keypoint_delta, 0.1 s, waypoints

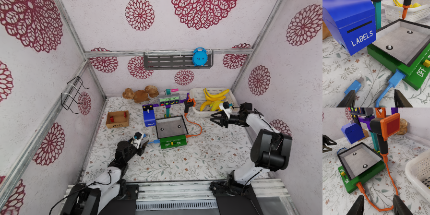R 315 688 491, -87 34 37, 45 18 88, 39. L -124 776 386, 51 34 79, 83 6 -56, 53. Camera 881, -1 77 64, 100 2 0

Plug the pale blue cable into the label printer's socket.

R500500501498499494502501502 L462511547535509432561506473
